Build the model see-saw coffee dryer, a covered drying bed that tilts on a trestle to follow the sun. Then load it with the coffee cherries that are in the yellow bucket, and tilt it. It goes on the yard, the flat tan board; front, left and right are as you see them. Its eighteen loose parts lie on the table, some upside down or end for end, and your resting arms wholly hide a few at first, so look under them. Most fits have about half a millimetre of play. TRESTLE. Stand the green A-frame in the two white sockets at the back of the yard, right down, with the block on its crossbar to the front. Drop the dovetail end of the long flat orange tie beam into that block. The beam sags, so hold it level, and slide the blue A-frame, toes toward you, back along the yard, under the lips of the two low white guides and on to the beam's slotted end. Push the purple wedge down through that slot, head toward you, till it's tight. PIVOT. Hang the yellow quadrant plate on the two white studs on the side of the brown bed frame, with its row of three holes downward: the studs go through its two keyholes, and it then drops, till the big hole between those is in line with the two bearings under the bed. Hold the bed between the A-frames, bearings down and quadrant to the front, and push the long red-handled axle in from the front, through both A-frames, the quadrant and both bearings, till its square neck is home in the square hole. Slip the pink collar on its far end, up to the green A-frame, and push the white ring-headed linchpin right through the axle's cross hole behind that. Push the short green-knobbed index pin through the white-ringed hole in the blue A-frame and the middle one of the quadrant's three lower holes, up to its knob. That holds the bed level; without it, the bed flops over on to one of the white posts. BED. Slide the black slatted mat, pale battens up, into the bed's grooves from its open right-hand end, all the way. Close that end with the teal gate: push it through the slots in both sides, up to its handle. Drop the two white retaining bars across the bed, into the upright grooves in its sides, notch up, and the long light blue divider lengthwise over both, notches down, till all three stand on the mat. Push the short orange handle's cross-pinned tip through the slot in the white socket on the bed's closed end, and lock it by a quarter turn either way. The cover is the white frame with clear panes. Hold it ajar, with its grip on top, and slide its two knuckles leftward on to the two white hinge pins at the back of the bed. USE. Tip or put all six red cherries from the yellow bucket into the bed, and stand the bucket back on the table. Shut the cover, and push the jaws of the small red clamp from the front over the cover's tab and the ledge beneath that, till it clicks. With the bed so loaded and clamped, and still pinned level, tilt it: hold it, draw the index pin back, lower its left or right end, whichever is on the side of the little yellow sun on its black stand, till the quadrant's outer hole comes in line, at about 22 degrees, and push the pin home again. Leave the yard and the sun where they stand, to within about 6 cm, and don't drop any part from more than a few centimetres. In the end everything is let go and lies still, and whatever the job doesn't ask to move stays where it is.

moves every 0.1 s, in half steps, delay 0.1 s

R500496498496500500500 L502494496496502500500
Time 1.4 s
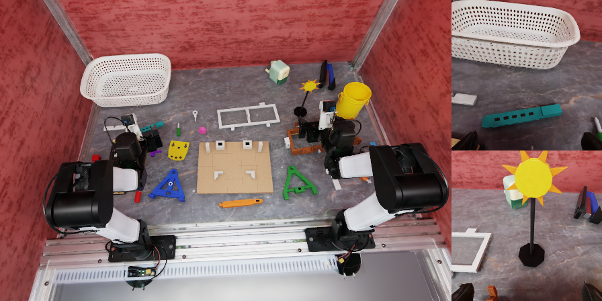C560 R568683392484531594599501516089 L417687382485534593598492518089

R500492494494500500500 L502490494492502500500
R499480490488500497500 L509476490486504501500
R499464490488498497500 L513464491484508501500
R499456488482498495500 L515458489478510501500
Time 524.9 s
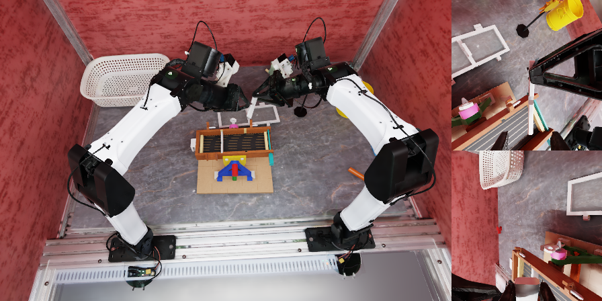C560 R515646384423559524562579506018 L506644371566569529574446460035

R502496498
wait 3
L512508505
L523514509500502502500
L525516510
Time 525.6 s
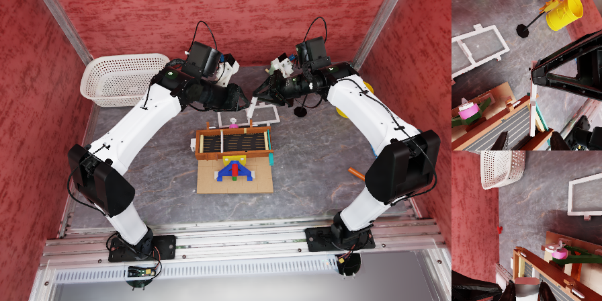C560 R515646384423559524561579506018 L506644371566569529574446460035

L525522512
L519524511
L515520513
L515522513
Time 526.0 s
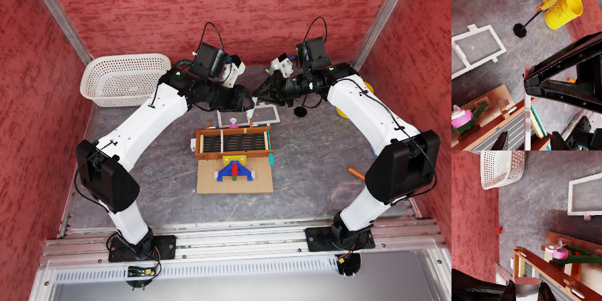C560 R515646384423559524561579506018 L510646372566569528574446459035

L513522511
L512520509
L510520507
L510522507
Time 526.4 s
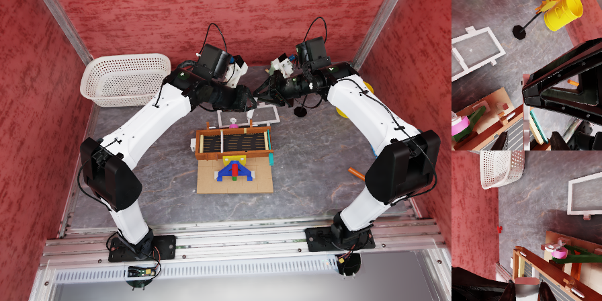C560 R515646383423559524562579506018 L511647373566569529573446458035

L506522506
L504522504
L500518504
L498518502
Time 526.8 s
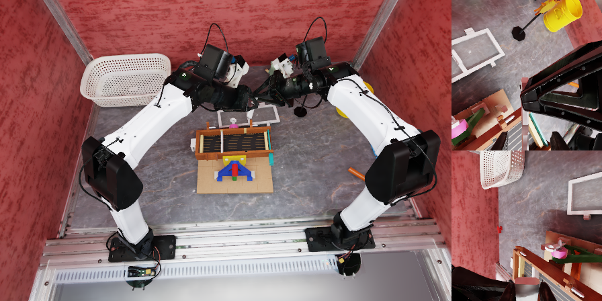C560 R515646383423559524562579506018 L512647374567569529573446458035

L498518502
L500518502
L500518502
L500518502
L498518502496496502465
L500518502496498502465
L500516500498498502485
L502512498
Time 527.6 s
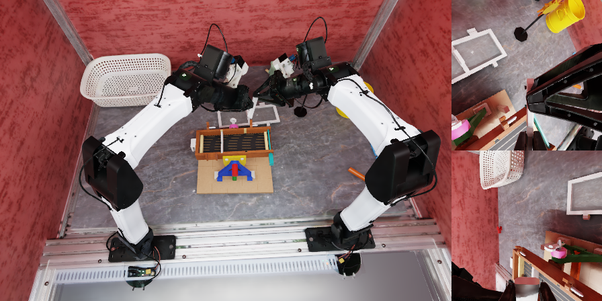C560 R515646383423559524562578506018 L512648374566569530574447459004

L502512498
L500510498
R496498500 L498510496
R496498500 L498508496
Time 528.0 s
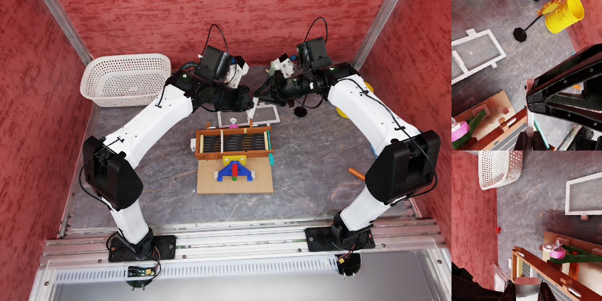C560 R516646384423560524562578506018 L512648375566568530574446459004

R494496500 L498508496
R494496500 L498508496
R494496500 L498508496
R494496500 L498506496
R494496500 L498506496
R494496500 L498506496
R500500502502500500525 L498504498
R504506504502500500525 L500502500500500500496
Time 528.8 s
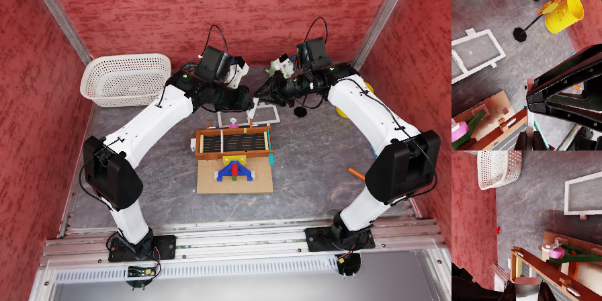C560 R516646384424560524563578506018 L512648375567568530574446459004

R504506504502500498522
R512512505 L500488506
R522498501 L500486508
R530486496 L500486508
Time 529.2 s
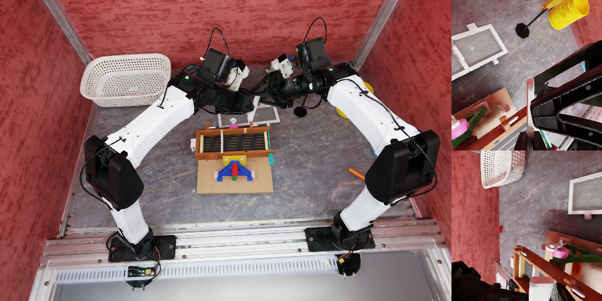C560 R515646383422558523561579506043 L512650374565570529575447460004

R547474491 L500486508
R559462485 L500484508
R575456484504502492500 L500484508
R585464481503504490500 L500482508504500496496
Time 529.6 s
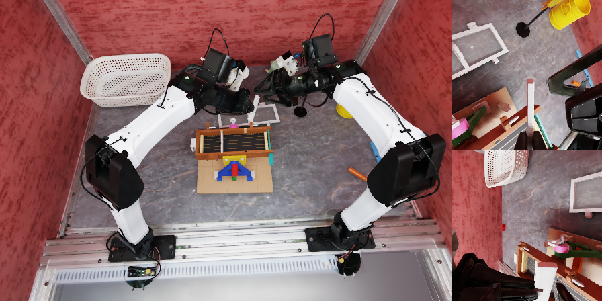C560 R517643382421557523560580507043 L512651374565570528575447460004

R603490480505504480500 L502460502502500494496
R617514479506506470500 L504440498
R637542480510504459500 L511426483488494493496
R650560479513504449500 L514426467476486493496
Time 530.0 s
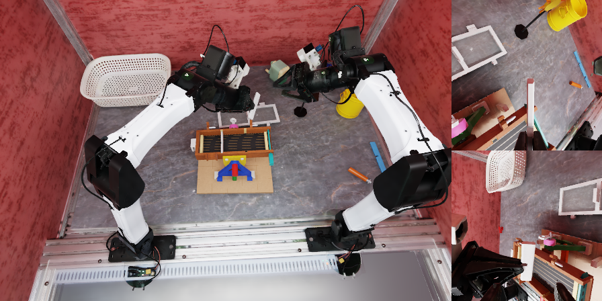C560 R532636381424558529563577510043 L513647374565570529575446461004

R656572469512500441500 L513468455466472506496
R657580455508498438500 L513512443459462520496
R640576444501494442500 L501554446464456538496
R624568437495492448500 L483574453471452552496
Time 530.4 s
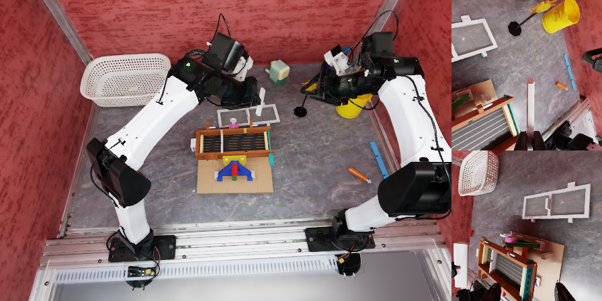C560 R553640379437568538577562515043 L517640368562574527579443476004

R594554439492492457500 L462576462482456561496
R576548442488492463500 L448566465490462566496
R551542453486494473500 L438554466496470564496
R536538462485496479500 L434546468498478562496
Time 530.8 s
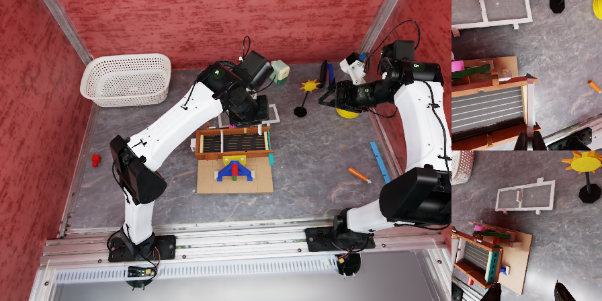C560 R565644374447575540585549520043 L516651361535590526594466495004

R528534470485498483500 L439544474499486552496
R526532473485500487500 L447540479499490544496
R526532473485502487500 L461536490500494530496
R525530475485504487500 L470534494501496520496
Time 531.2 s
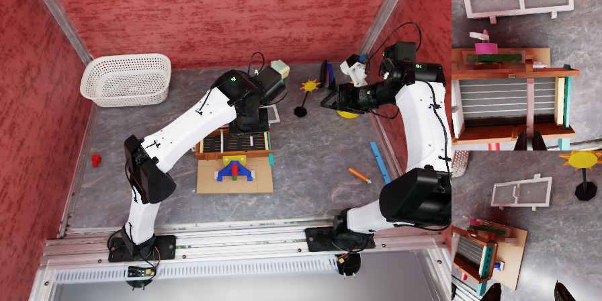C560 R566645373449577538586546522043 L511658357512596526599487500004

R519528477485504489500 L478532497501496514496
R513518483488502493500 L486522499504496506496
R507510490494500498500 L492504504506498502496
R504506496 L496492502506498500496
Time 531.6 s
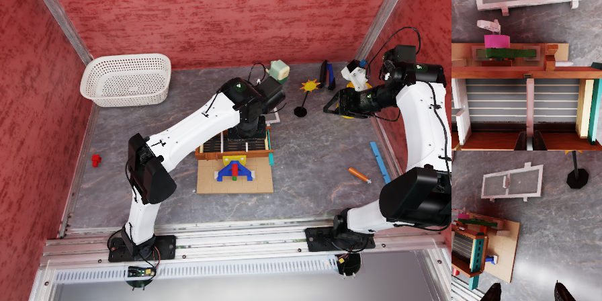C560 R569648370453581535588543518043 L508665356505597524600495501004

L492484502506498500496
L492482502506498500496
L492482502506498500496
L492482502506498500496
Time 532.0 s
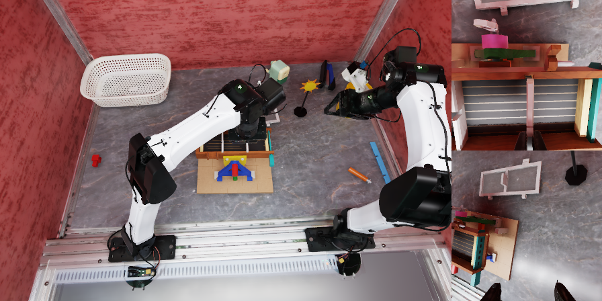C560 R569648370453582534588543518043 L508666356505597524600495502004

L492484500
L494484498
L496484498
L496488498
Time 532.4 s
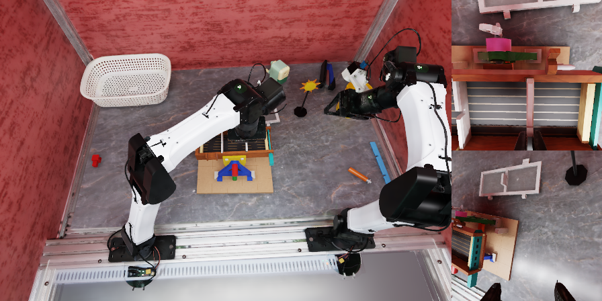C560 R569648370453582534588543518043 L508665356504596526600495502004

L496494498
hold
hold
hold
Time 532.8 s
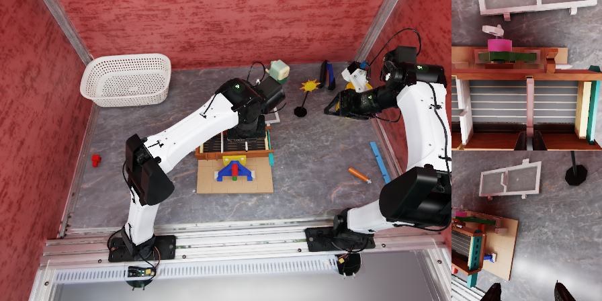C560 R569648370453582534588543518043 L508663356505596527600494502004

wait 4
L500504500498500498496
L502508502496500496496
L502508502
L504508500
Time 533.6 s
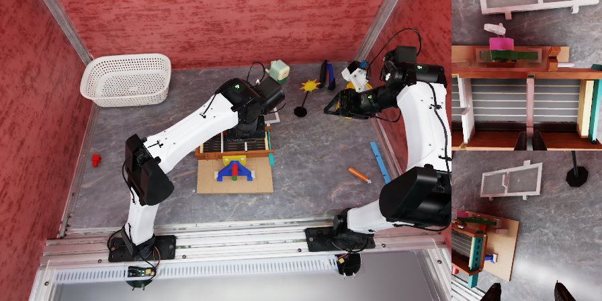C560 R569648370453581534588543519043 L507664356504596527600495502004

L506508500
L506506502
L506506502
L506504502
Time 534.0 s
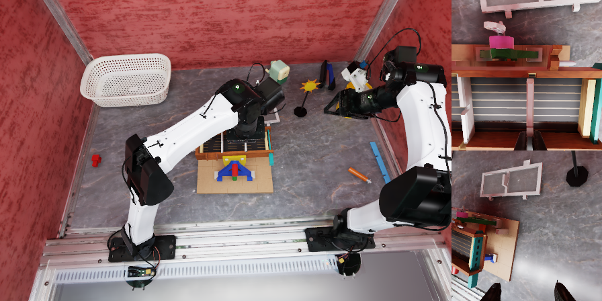C560 R569648370453581534588544519043 L507664356504596526600495502004

L506504502
L504502502
hold
hold
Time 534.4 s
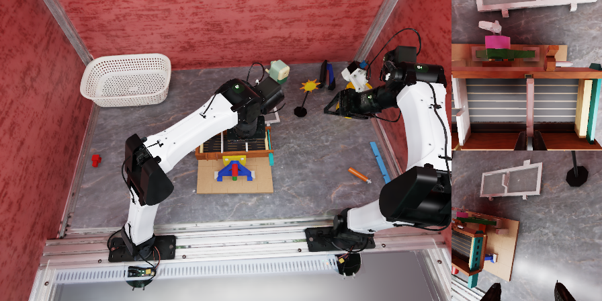C560 R569648370453581534588544519043 L508664356506596526600493502004

hold
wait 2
L496504500
L494504502502500500496
L494502502
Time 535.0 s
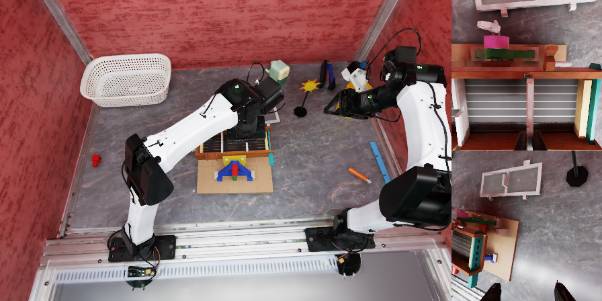C560 R569648370453581534588544519043 L508665356506597525600493502004

L498496502
L498494502
L500496502
L500496502
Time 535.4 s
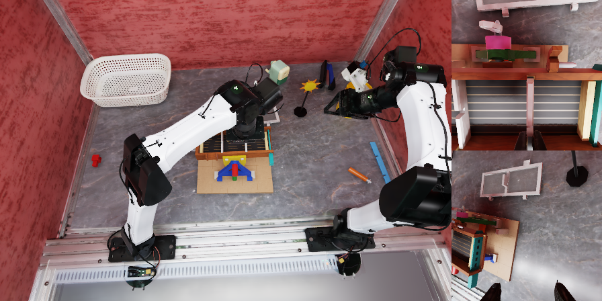C560 R569648370453581534588544519043 L507665356507596525600493502004

L500496502
L500496502
L500496502
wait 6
L500498502502500498496
L502500502502502496496
L502504502
L500514500
L500524498
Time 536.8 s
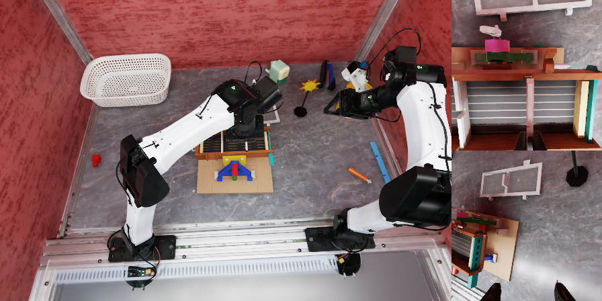C560 R569648370453581534588544519043 L508664356509596528600490501004

L502528498
L502528498
L502526498
L502528498
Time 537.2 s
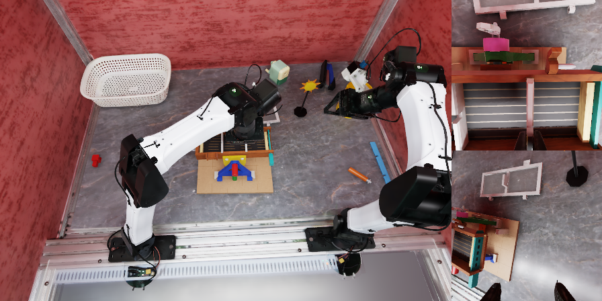C560 R569648370453581534588544519043 L508666356509596528600491501004

L502532498
L500534496
L500540496
L498538496496500506496
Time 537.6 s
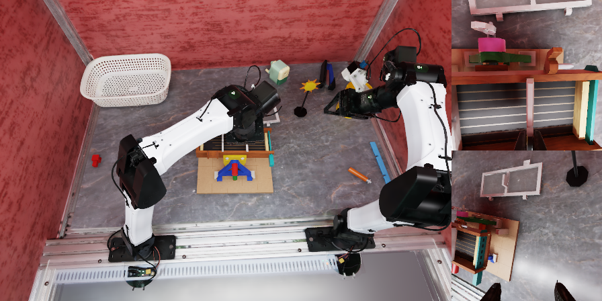C560 R569648370453581534588544519043 L508667357511595529599488501004

L498538496496500506496
L500500500500500500496
hold
hold
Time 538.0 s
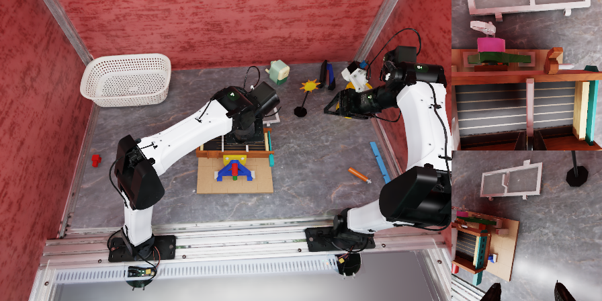C560 R569648370453581534588544519043 L508667357512595530599488501004

hold
L502504500497500516496
L506506500496500532496
L506516500496500530496
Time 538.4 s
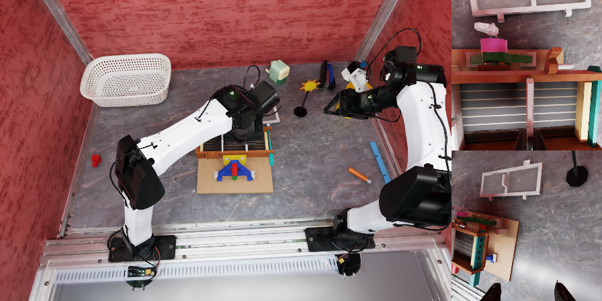C560 R569648370453581534588544519043 L508665357510595531599489501004

L498544492492500528496
L483560481487498523496
L483556487489496517496
L488558491491496514496
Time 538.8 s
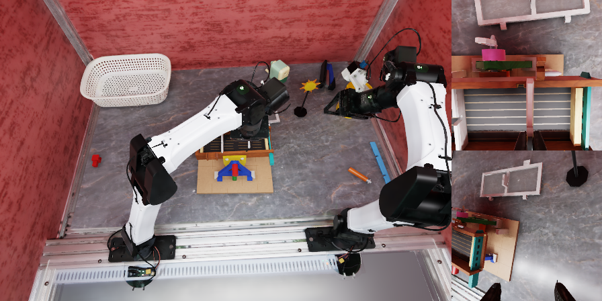C560 R569648370453581534588544518043 L510664358504595532600496500004

L492560494491496512496
L494550496493498510496
L494550494491498510496
L497556490489498509496
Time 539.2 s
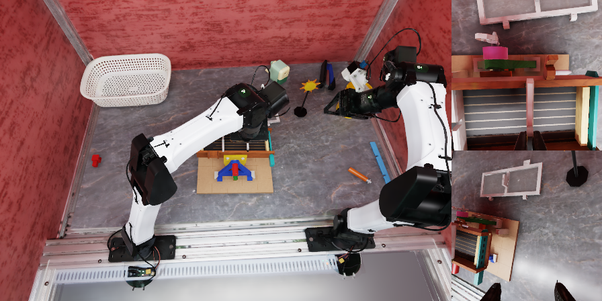C560 R569648370453581534588544518043 L509666358502595532600498500004

L500500500500500500496
hold
hold
L500504498
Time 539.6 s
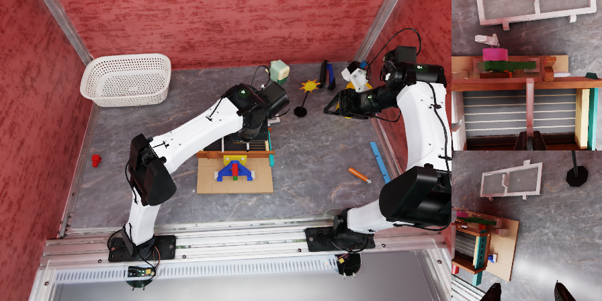C560 R569648370453581534588544518043 L509666358502594533600498500004

L500504498
L498504498
L496510494498498504496
L495514488500496506496
L491514489500496506496
L486514493498496506496
L488514497498498506496
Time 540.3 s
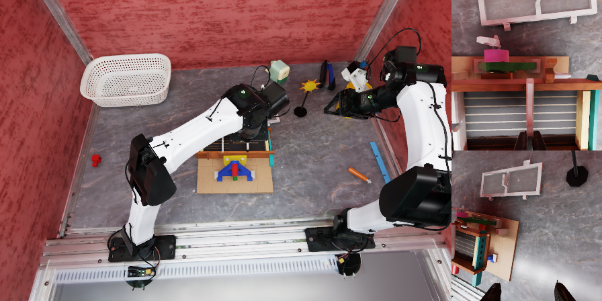C560 R569648370453581534588544518043 L509666359502594534600498501004

L492512500498498506496
L498512498
L502512496
L504512494
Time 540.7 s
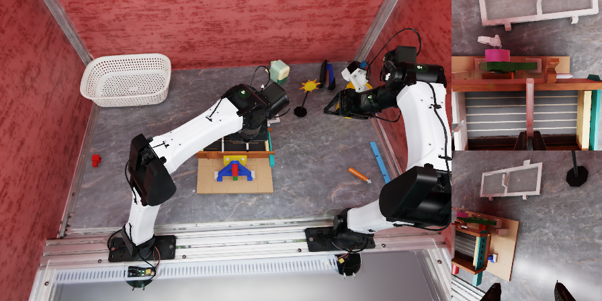C560 R569648370453581534588544518043 L509666359501594534600498501004

L504516492
L501520490498498506496
L499520488498500506496
L496520492498500506496
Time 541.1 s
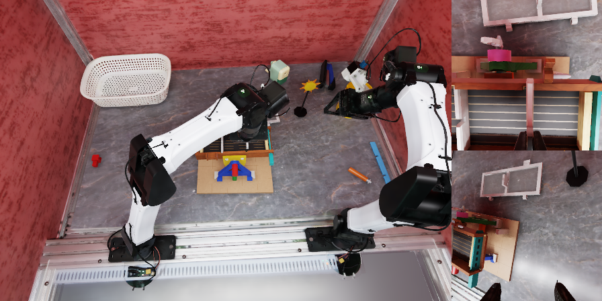C560 R569648370453581534588544518043 L509665358501594534600498502004

L492520496498500506496
L494518498
L496518500
L498516498
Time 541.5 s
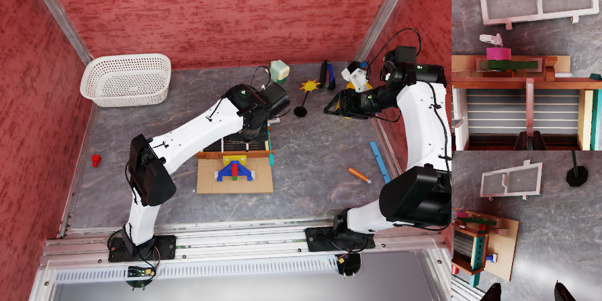C560 R569648370453581534588544518043 L509666358501594534600499502004

L498516496
L498516496
L498516496
L498516498
L496516498
L496514498
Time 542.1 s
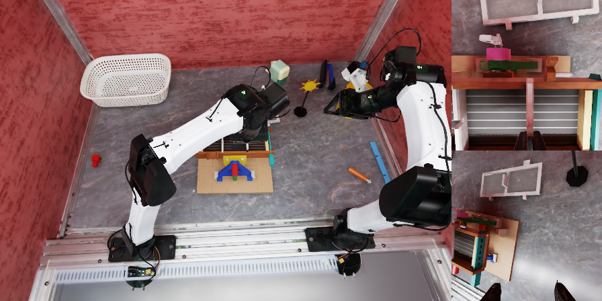C560 R569648370453581534588544518043 L509666358501594534600499502004

L496512498
L496508496
L496510496
L496508496
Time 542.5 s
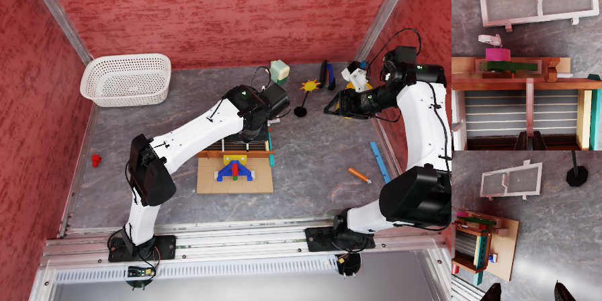C560 R569648370453581534588544518043 L509667359500594535600499502004

L496508496
L498508496
L498508494
L498508494
L498508494
L498502496
L498498496
L500494498
L500490498498500500496
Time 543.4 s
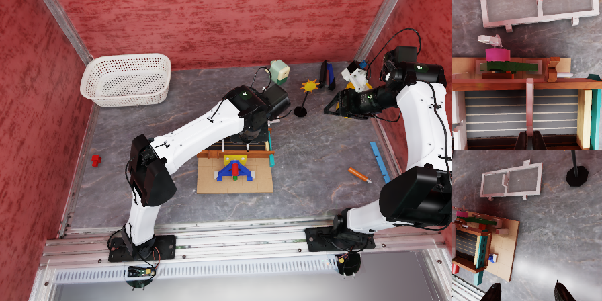C560 R569648370453581534588544518043 L509667358500594535600500502004

L502490496494500502496
L506490496490500501496
L506492492486500503496
L509492490482498501496
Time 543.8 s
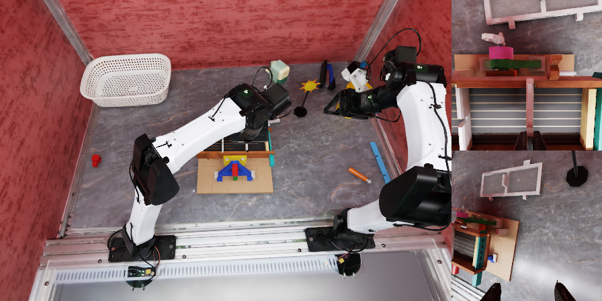C560 R569648370453581534588544518043 L508666358497595532600502501004

L504496492486498499496
L504500492490498497496
L502500494494498496496
L502500494
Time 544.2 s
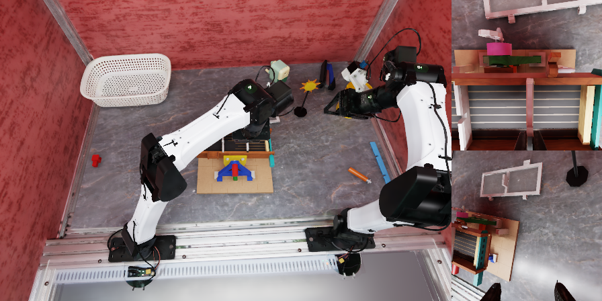C560 R569648370453581534588544518043 L509666357496596528600504502004

L502500496
L502500496
L502500496
L502500496
L502500496
L502500496
L500500496
L500500496
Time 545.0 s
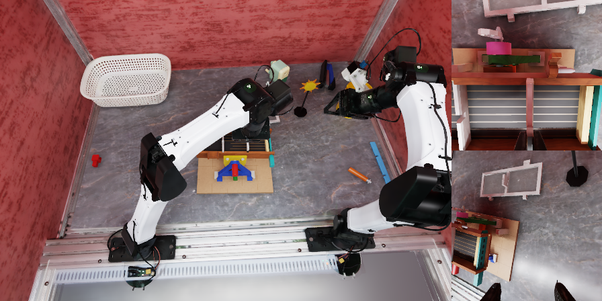C560 R569648370453581534588544518043 L509666357497596527600502503004

L500502496
L500502496
L500502496
L500500496
L500500496
hold
L500498498
L500494498
L500490500
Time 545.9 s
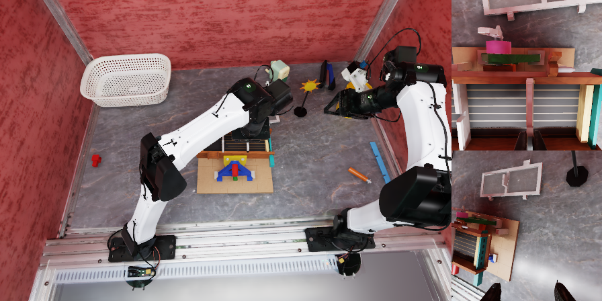C560 R569648370453581534588544518043 L509666356497597525600502503004

L501486510
L503484514508500500496
L503480516510500501496
L505486514510502499496
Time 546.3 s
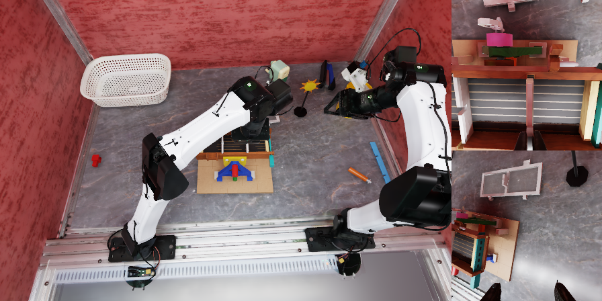C560 R569648370453581534588544518043 L508665355496598521600503502004

L507490514512502499496
L507494514512502497496
L507496514512502497496
L507498516514502497496
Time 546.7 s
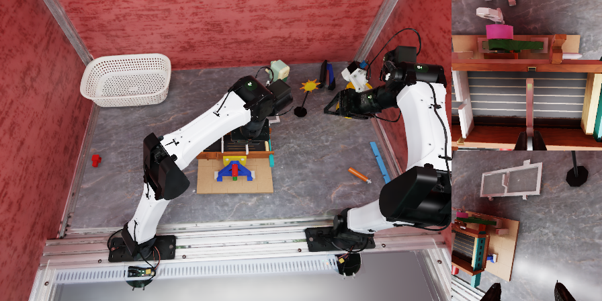C560 R569648370453581534588544518043 L508666354496598519600504502004

L505496518514502497496
L505496518514502497496
L505496518514502499496
L505496518512502499496
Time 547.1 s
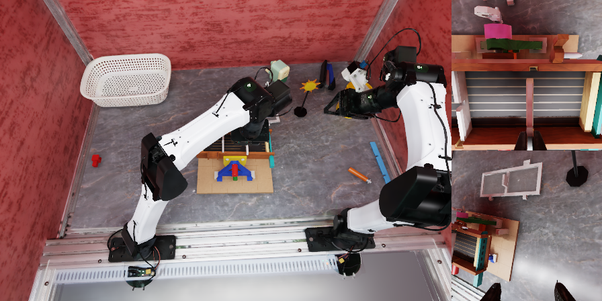C560 R569648370453581534588544518043 L508666354497598520600503502004

L505496518512502499496
L505496518512502499496
L505496518512502499496
L505496516512502501496
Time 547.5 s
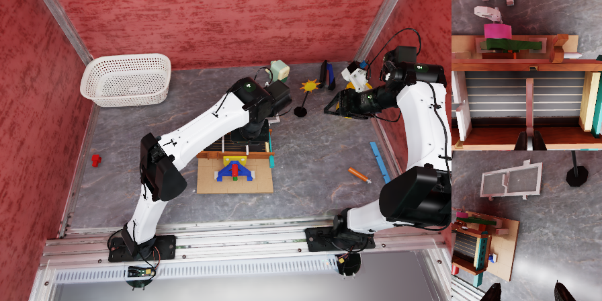C560 R569648370453581534588544518043 L508666354497598520600502502004

L505496518512502501496
L505494514510502501496
L505490510508502500496
L504488506506502500496
L504484504504502500496
L504484502502502500496
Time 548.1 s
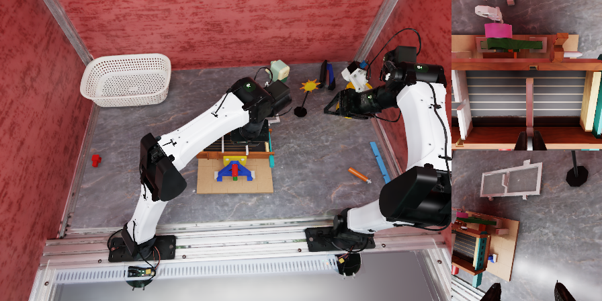C560 R569648370453581534588544518043 L508666353497598519600503502004

L504482502502500500496
L507488510508502498496
L509490517514502499496
L511494523518504497496
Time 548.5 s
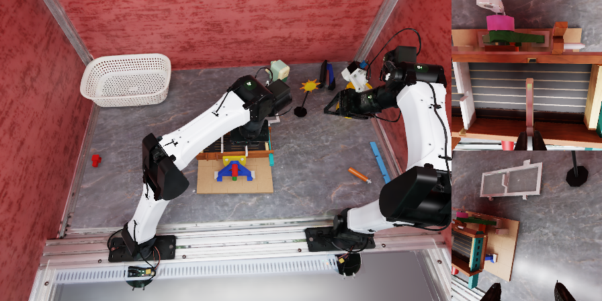C560 R569648370453581534588544518043 L508665352496599516600504501004

L512496529522504497496
L508494529522502497496
L506496528520500499496
L506496528518500499496
